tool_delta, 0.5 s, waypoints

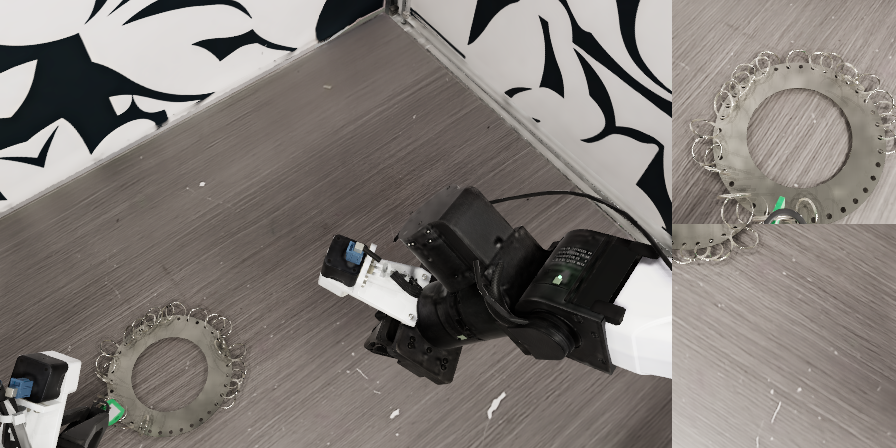R 43 626 246, -52 83 17, 35 3 94, 30. L -235 644 160, 26 64 73, 95 -2 -33, 17. Camera 753, 0 86 50, 100 0 0

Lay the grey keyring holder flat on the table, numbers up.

R521515472495517503501 L503499500501501500496
